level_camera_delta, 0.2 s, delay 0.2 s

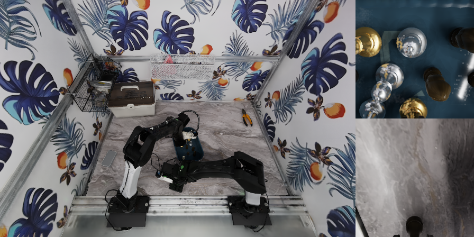R -13 851 224, -19 98 5, 26 0 97, 23. L 24 844 465, 20 98 5, 24 0 -97, 12. Camera 887, 0 78 62, 100 0 0

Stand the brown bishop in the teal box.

R500502500500500499486 L498507498500500501497
